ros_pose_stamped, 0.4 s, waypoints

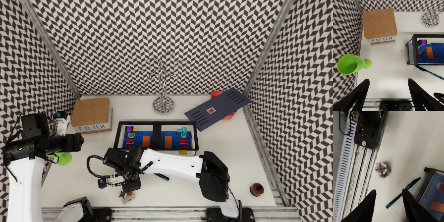R 111 128 131, -4 27 -96, 94 32 5, 54. L 236 348 266, 58 0 -82, 0 -100 0, 77. Camera -119 -37 889, 63 0 -78, 0 -100 -1
right_pose: {position: {x: 0.1109, y: 0.1285, z: 0.1306}, orientation: {x: -0.572, y: -0.808, z: -0.100, w: 0.096}}
right_gripper: {position: 0.0544}
left_pose: {position: {x: 0.2360, y: 0.3481, z: 0.2655}, orientation: {x: 0.953, y: 0.000, z: 0.303, w: 0.001}}
left_gripper: {position: 0.0765}

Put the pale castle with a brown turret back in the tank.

right_pose: {position: {x: 0.0823, y: 0.1482, z: 0.1006}, orientation: {x: -0.501, y: -0.855, z: -0.074, w: 0.113}}
right_gripper: {position: 0.0541}
left_pose: {position: {x: 0.2362, y: 0.3481, z: 0.2659}, orientation: {x: 0.952, y: 0.003, z: 0.307, w: -0.003}}
left_gripper: {position: 0.0756}
